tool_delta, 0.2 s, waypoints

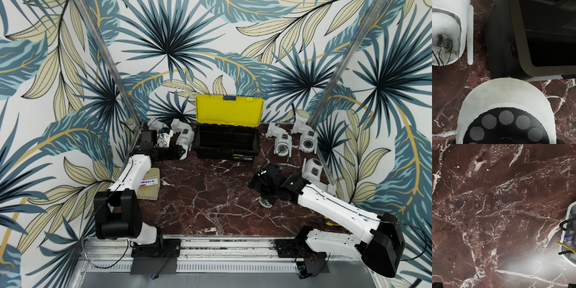R 191 760 340, -22 89 40, 80 40 -44, 84. L -182 714 513, 49 67 56, 87 -43 -23, 62. Camera 884, 0 79 62, 100 0 0

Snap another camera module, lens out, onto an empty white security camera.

R497544498469510502501 L512465516514503513488
